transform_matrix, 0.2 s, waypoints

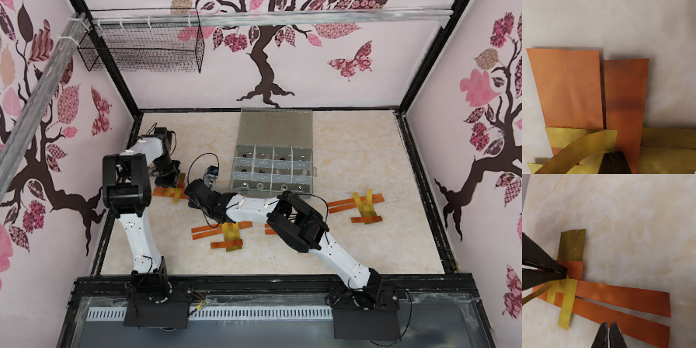R 322 232 43, 59 49 -64, 9 -83 -55, 0. L 374 336 18, -3 0 -100, 100 -7 -3, 0. Camera -180 -25 995, 53 3 -85, 3 -100 -2
right matrix: 0.805 0.089 0.587 0.322 -0.268 -0.827 0.493 0.232 0.530 -0.554 -0.642 0.043; gripper: 0.000
left matrix: 0.069 0.997 -0.026 0.374 0.998 -0.069 -0.002 0.336 -0.003 -0.025 -1.000 0.018; gripper: 0.000

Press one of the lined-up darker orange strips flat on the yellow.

right matrix: 0.811 0.097 0.578 0.320 -0.247 -0.838 0.486 0.230 0.531 -0.537 -0.656 0.069
left matrix: 0.069 0.998 0.006 0.380 0.998 -0.069 0.000 0.336 0.000 0.006 -1.000 0.037
